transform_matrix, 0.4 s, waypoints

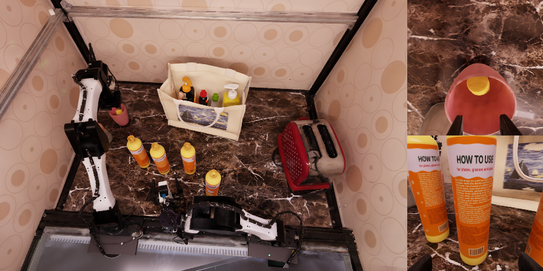R 175 131 83, 96 26 0, 26 -96 -1, 86. L 490 400 130, 17 3 -98, 18 -98 0, 37. Camera -119 -42 977, 50 3 -87, 6 -100 0
right matrix: 0.007 0.262 0.965 0.175 -0.010 -0.965 0.263 0.131 1.000 -0.011 -0.004 0.083; gripper: 0.086
left matrix: 0.967 0.184 0.175 0.490 0.182 -0.983 0.033 0.400 0.178 0.000 -0.984 0.130; gripper: 0.037

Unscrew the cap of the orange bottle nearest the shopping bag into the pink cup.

left matrix: 0.946 0.185 0.265 0.482 0.178 -0.983 0.050 0.397 0.270 0.000 -0.963 0.188
